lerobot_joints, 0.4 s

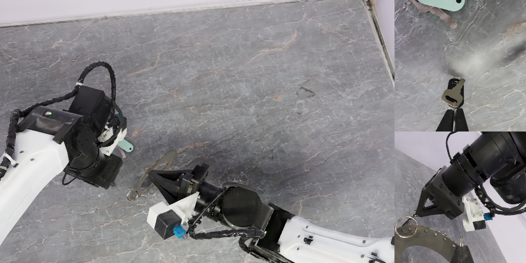R joints 56 95 32 57 -4 -44, 244 72 170, 51 86 -9, 65 -31 69, 2. L joints -21 101 74 -67 0 7, 276 196 78, -9 3 -100, -49 -87 2, 2. Camera 127 3 741, 33 -3 -94, -11 -99 0
{"right_j1.pos": 55.9, "right_j2.pos": 95.3, "right_j3.pos": 31.9, "right_j4.pos": 57.5, "right_j5.pos": -3.7, "right_j6.pos": -43.8, "right_grip.pos": 2, "left_j1.pos": -21.4, "left_j2.pos": 101.3, "left_j3.pos": 73.7, "left_j4.pos": -67.1, "left_j5.pos": 0.3, "left_j6.pos": 7.4, "left_grip.pos": 2}

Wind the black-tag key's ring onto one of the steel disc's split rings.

{"right_j1.pos": 55.4, "right_j2.pos": 89.6, "right_j3.pos": 32.0, "right_j4.pos": 48.3, "right_j5.pos": -4.9, "right_j6.pos": -23.8, "right_grip.pos": 0, "left_j1.pos": -15.7, "left_j2.pos": 101.8, "left_j3.pos": 67.4, "left_j4.pos": -58.2, "left_j5.pos": -0.7, "left_j6.pos": 13.8, "left_grip.pos": 0}
